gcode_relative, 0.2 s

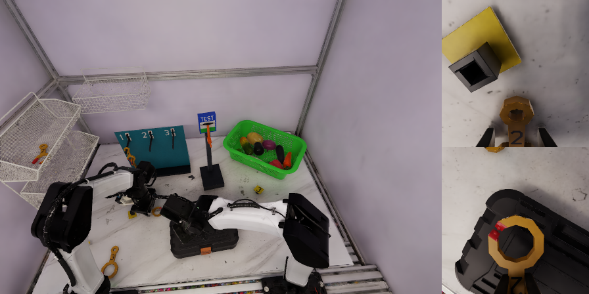R 182 34 108, 29 27 -92, 59 -81 -5, 12. L 316 211 13, 0 0 -100, 98 -19 0, 34. Camera -126 -65 822, 69 -5 -72, -8 -100 -1

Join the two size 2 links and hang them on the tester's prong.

T1 G91 G1 X0.0 Y0.0 Z0.0 A0.0 B0.0 C0.0 S0.0
T2 G91 G1 X-0.3 Y-0.1 Z-0.1 A0.0 B0.0 C0.0 S0.0
